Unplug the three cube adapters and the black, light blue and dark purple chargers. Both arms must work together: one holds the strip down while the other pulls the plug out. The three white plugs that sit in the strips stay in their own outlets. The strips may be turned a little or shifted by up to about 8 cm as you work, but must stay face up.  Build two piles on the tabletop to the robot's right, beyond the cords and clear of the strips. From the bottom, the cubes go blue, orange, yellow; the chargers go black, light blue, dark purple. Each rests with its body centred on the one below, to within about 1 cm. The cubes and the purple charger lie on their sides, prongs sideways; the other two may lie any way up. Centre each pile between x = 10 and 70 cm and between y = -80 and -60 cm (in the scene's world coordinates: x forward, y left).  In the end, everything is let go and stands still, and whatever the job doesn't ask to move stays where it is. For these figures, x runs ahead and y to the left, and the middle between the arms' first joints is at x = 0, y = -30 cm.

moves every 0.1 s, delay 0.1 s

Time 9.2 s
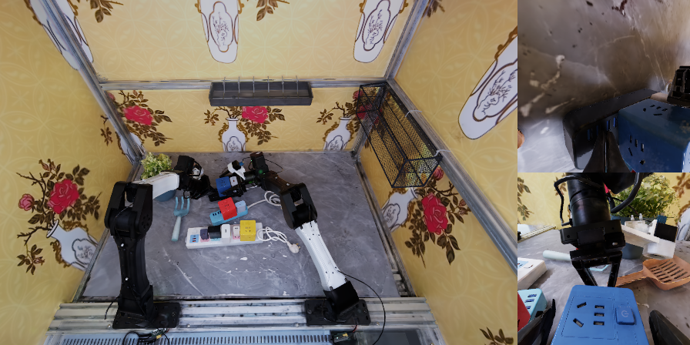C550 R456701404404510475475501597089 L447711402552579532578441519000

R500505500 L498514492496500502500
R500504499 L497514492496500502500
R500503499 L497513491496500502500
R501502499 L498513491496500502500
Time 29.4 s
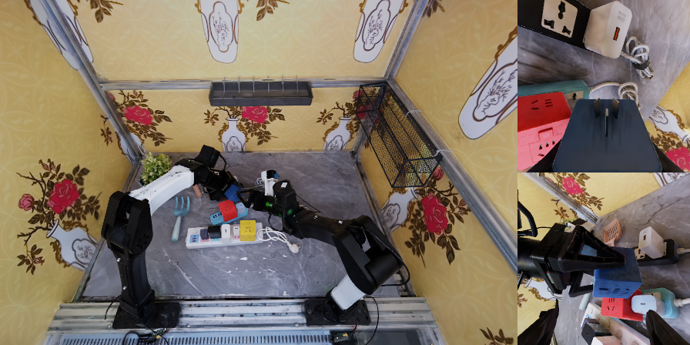C550 R485676374423531556557574536082 L473687385554582522566444550059

L510473503508502491490
L509474501507503492490
L509474501507503492490
L509474500507503492490
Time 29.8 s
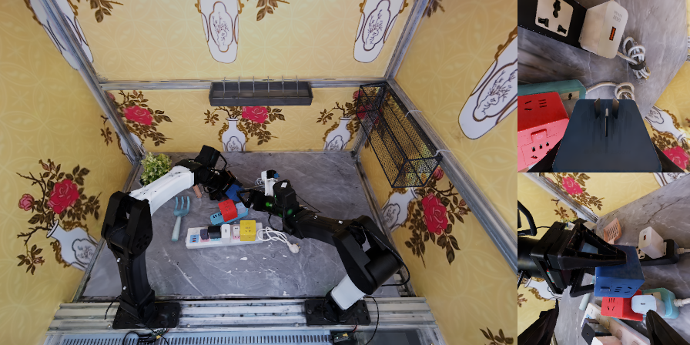C550 R485676374423531556557574536082 L474686386555580523564442550059

L507477501507503493490
L505485501505502495490
L503495501502501498490
L501503500
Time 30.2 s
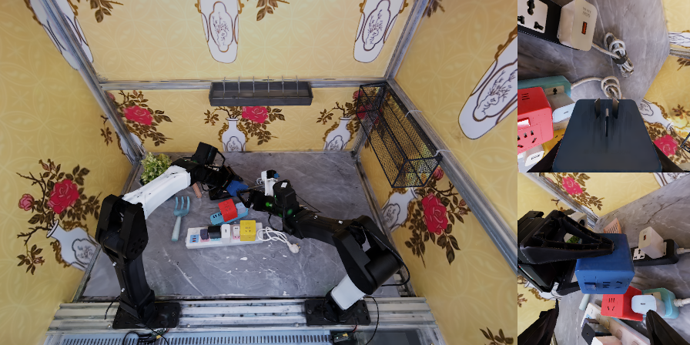C550 R485676374423531556557574536082 L476679386561575527561434545059

L500505499
L500505500
L500505500
L499504500
L499504500
L499504500
L499504500
L499504500
L499504501
L499503501
R495502504 L499503501
R491504507 L499503501
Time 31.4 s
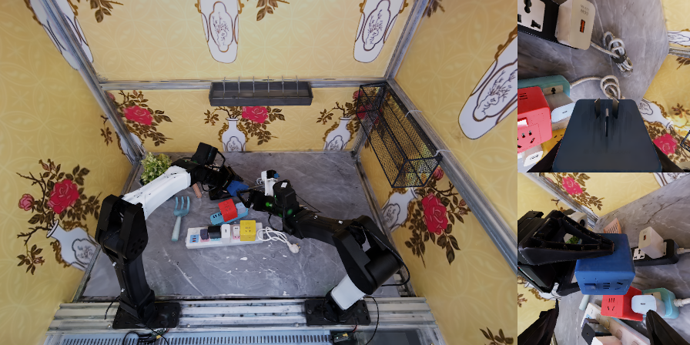C550 R485676374423531556557574536082 L476679386561575527561434545059

R485506511 L500503501
R479501515 L500503501
R477492519503500503500 L500503501
R478488520503500504500 L500501500
